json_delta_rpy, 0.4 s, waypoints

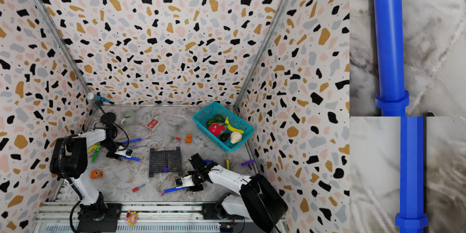R 118 -133 14, -10 46 -88, 97 22 0, 38. L 293 270 15, -8 -23 -97, -97 24 2, 39. Camera -114 -55 889, 64 -1 -76, 0 -100 1

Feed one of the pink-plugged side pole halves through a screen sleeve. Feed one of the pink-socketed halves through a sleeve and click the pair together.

{"right": {"position": {"x": 0.2, "y": 0.2, "z": 0.0}, "rotation": {"roll": 0.0, "pitch": 0.1, "yaw": 0.0}, "grip": 0.03}, "left": {"position": {"x": 6.0, "y": -1.9, "z": -2.0}, "rotation": {"roll": 0.0, "pitch": -1.1, "yaw": 0.4}, "grip": 0.03}}
